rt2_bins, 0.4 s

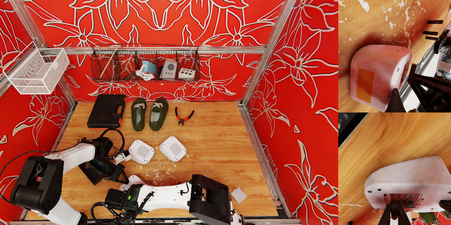R 136 86 52, 43 9 -90, 56 76 34, 9. L 192 146 67, -27 -66 -70, -25 -66 71, 0. Camera -110 -45 873, 67 0 -75, 0 -100 0

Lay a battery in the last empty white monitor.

0 128 130 125 129 127 128 255 128 128 128 128 128 128 255
